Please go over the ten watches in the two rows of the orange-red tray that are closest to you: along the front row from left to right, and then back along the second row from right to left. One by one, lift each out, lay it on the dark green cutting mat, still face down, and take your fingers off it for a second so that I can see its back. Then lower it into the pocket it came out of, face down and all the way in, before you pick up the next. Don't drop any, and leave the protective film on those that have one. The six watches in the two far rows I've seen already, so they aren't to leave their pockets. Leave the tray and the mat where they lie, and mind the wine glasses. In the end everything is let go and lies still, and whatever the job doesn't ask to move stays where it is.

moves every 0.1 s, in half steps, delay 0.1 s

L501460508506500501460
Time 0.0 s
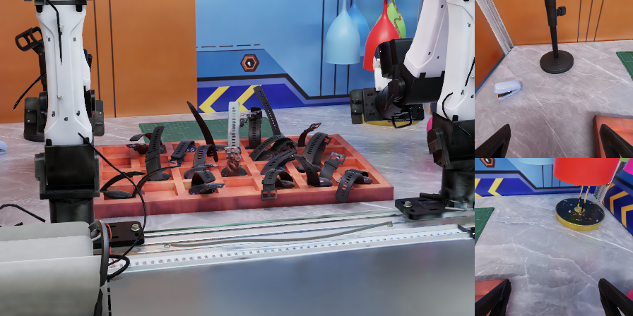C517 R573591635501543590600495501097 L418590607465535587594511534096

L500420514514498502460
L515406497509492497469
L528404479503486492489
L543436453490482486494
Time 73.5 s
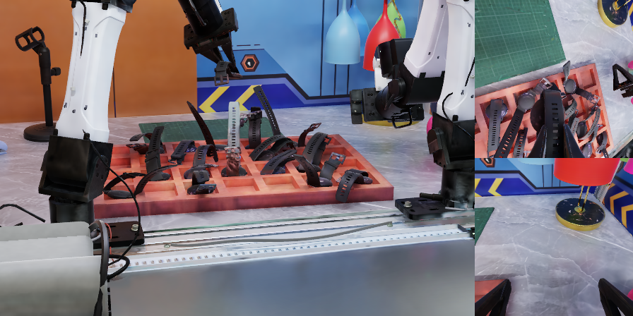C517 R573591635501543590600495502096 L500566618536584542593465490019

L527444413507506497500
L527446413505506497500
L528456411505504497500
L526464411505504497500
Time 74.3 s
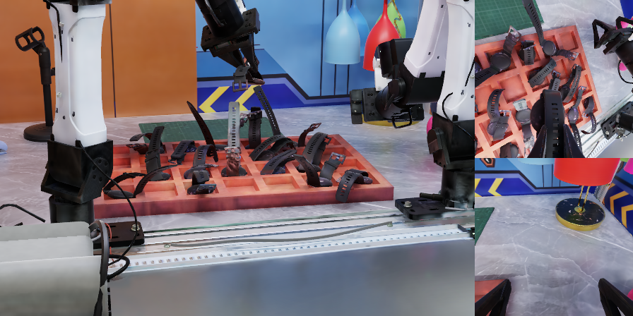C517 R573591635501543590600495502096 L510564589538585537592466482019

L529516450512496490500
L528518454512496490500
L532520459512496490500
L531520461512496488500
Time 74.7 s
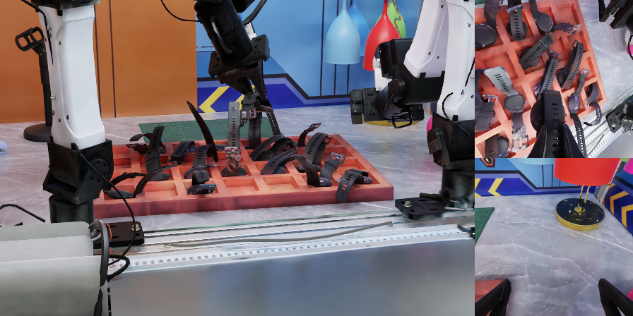C517 R573591635501543590600495502096 L513574577538586535592467481019

L531522463512496488500
L531524465512494488500
L529524475512494490500
L525520484512492490500
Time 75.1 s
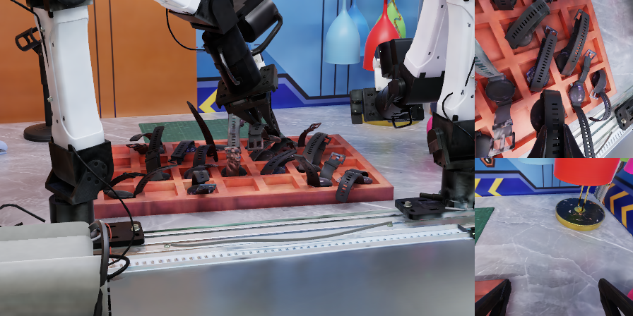C517 R573591635501543590600495502096 L517585568537586535593468480019

L521512494510492490500
L519508497510494492500
L518506499507496493500
L516506499507496495500
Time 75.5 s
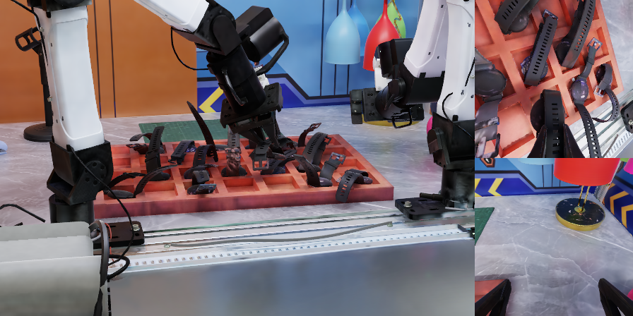C517 R573591635501543590600495502096 L518591564538585537592467481019

L514508498505496497500
L511504498505498497500
L510504500505498497500
L510504502505498497500
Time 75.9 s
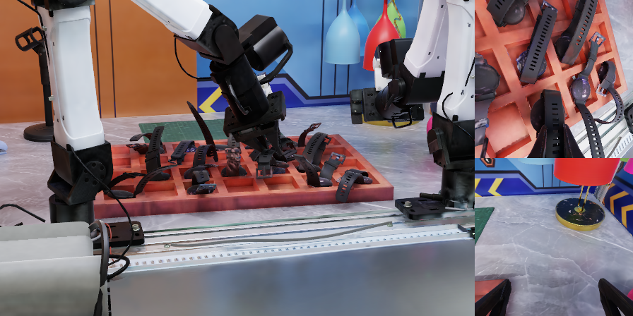C517 R573591635501543590600495502096 L519594563538585537593467481019

L510504502505498497500
L510504502505498497500
L508498503505498497500
L508492503505498497500
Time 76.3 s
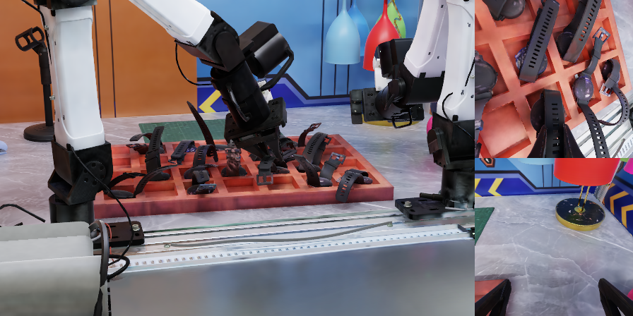C517 R573591635501543590600495502096 L520596562537585537593467482019

L507490505505498497500
L507490505505500497500
L506490503505500497500
L506490503
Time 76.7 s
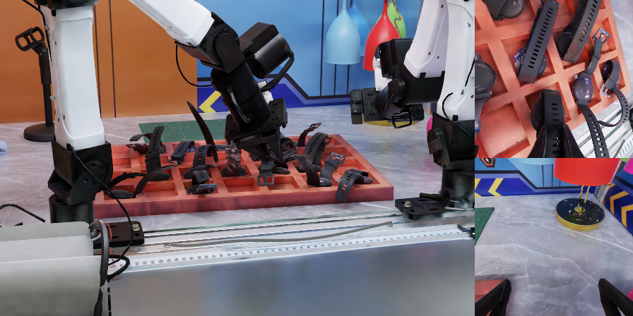C517 R573591635501543590600495502096 L520596562538585538593467482019

L504492503
L504492503
L502492502
L502494500
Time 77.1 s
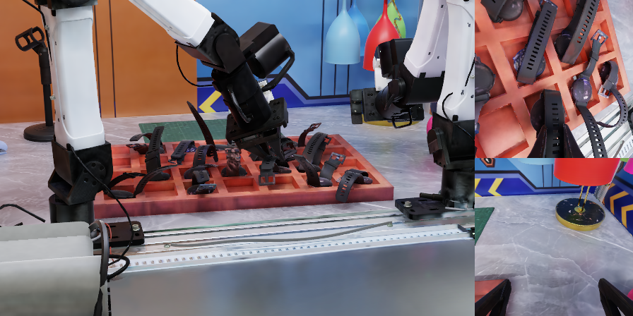C517 R573591635501543590600495502096 L520596563538584539592467482019

L502494500
L502494500
L502494500
L500494500
L500494500
L500496500
L500496500
hold
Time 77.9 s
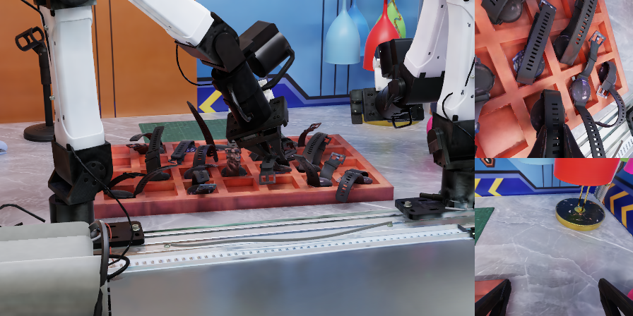C517 R573591635501543590600495502096 L520595563539584539592466481019

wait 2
L503510496
L507518493
L508524491
L505528495
L500532500
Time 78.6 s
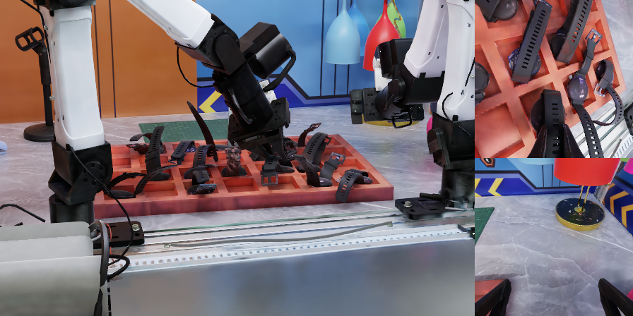C517 R573591635501543590600495502096 L522596562540583539592465480019

L498536502
L498538502
L498536502
L500528502
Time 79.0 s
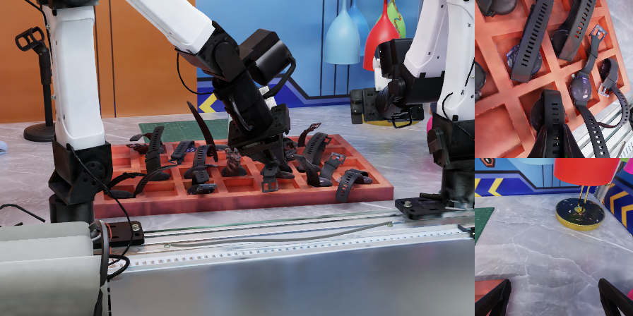C517 R573591635501543590600495502096 L522598562540583540592465480019

L500522502
L498518502
L498520500
L496520499
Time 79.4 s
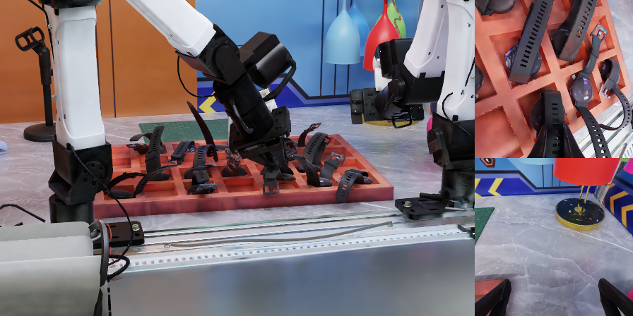C517 R573591635501543590600495502096 L522599562541582540591465480019

L496518499
L496512499
hold
hold
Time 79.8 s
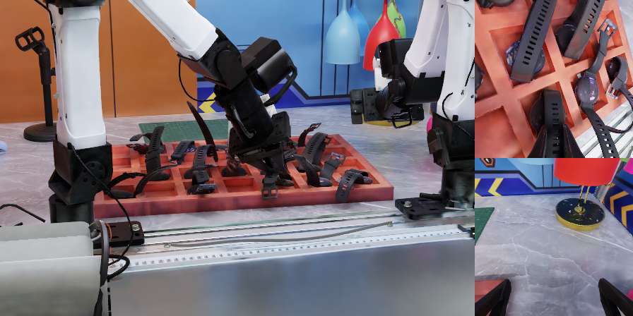C517 R573591635501543590600495502096 L521601562539583539592466481019

hold
L498500500500500500528
L498500500500500500528
L498500500500502500516
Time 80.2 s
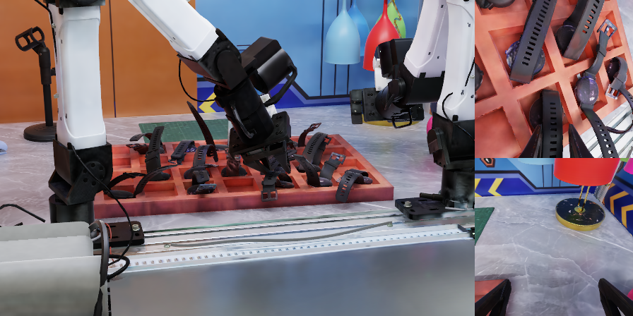C517 R573591635501543590600495502096 L522601562539583539592466481038

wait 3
L506462499503502494500
L513424504506502489500
L509390494507504495500
L506364487508508503500
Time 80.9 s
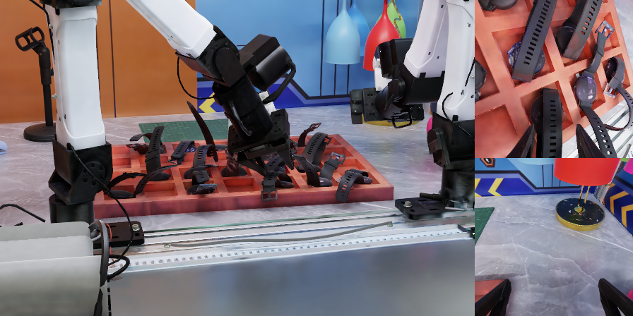C517 R573591635501543590600495502096 L521598562540583540592465481046

L510380479505514519500
L507416473502520537500
L510456467497522550500
L512482464498522559500
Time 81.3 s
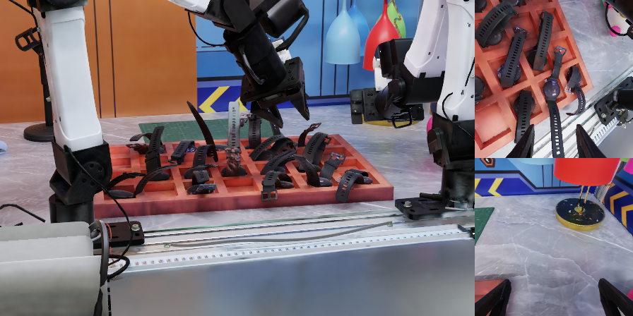C517 R573591635501543590600495502096 L528577560541581541591468473046

L511498463498524560500
L506500465502524559500
L496512475502524555500
L491522480505524554500
